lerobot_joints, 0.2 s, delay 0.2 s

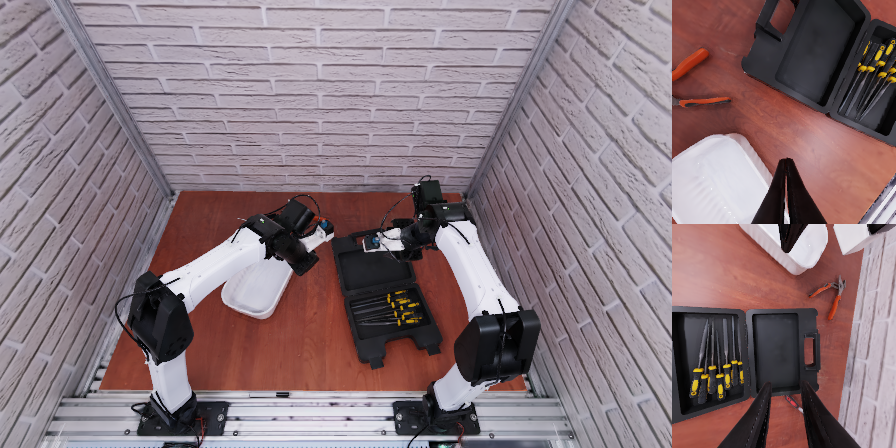R joints 7 93 91 -67 -24 -94, 356 -193 214, 27 44 -86, 91 17 37, 29. L joints -37 109 97 -55 6 14, 350 11 149, 24 -33 -91, -79 -61 1, 0. Camera -104 -48 901, 62 -1 -79, 0 -100 2
{"right_j1.pos": 6.7, "right_j2.pos": 93.4, "right_j3.pos": 91.1, "right_j4.pos": -66.8, "right_j5.pos": -24.1, "right_j6.pos": -93.9, "right_grip.pos": 34, "left_j1.pos": -37.4, "left_j2.pos": 109.0, "left_j3.pos": 97.4, "left_j4.pos": -54.9, "left_j5.pos": 5.9, "left_j6.pos": 13.7, "left_grip.pos": 0}

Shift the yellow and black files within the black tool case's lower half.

{"right_j1.pos": 6.6, "right_j2.pos": 93.7, "right_j3.pos": 91.0, "right_j4.pos": -69.2, "right_j5.pos": -24.0, "right_j6.pos": -94.6, "right_grip.pos": 33, "left_j1.pos": -37.4, "left_j2.pos": 109.0, "left_j3.pos": 97.4, "left_j4.pos": -54.9, "left_j5.pos": 5.9, "left_j6.pos": 13.7, "left_grip.pos": 0}
